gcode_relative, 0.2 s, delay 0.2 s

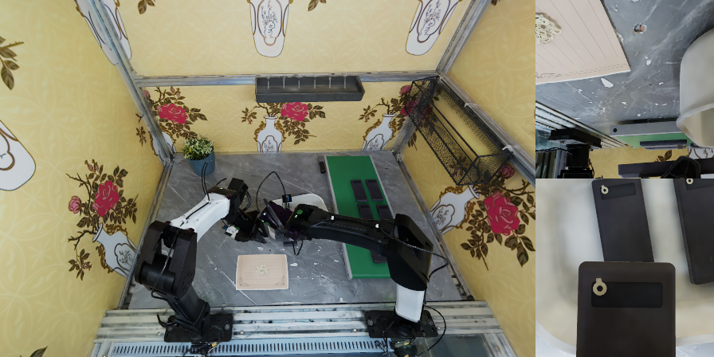R 276 17 108, 45 -1 -89, 6 -100 4, 47. L 245 106 119, -17 -61 -77, 96 -28 1, 19. Camera -119 85 871, 64 0 -77, -2 -100 -2

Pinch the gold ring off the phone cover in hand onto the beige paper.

T1 G91 G1 X-25.2 Y-1.7 Z0.4 A-0.1 B0.1 C-2.5 S3.3
T2 G91 G1 X15.6 Y-16.7 Z13.5 A-3.3 B1.0 C0.1 S20.4
